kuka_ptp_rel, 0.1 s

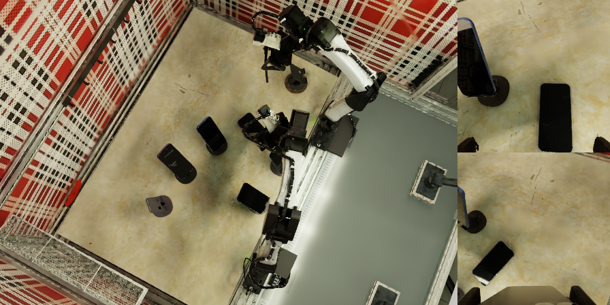R joints -11 80 103 -81 -22 -24, 308 -299 344, 55 27 -79, 35 -93 -8, 72. L joints -76 111 100 -51 -41 -44, 224 -118 205, 72 -18 -68, -32 -94 -10, 93. Camera 125 331 1563, 11 -22 -97, -89 -46 0

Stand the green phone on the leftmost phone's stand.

R: PTP_REL {A1 -1.64, A2 -1.26, A3 -1.85, A4 -0.84, A5 0.56, A6 -2.46}
R: GRIP(30.3)
L: PTP_REL {A1 0.86, A2 1.27, A3 1.55, A4 -0.60, A5 2.39, A6 0.42}
L: GRIP(93.7)
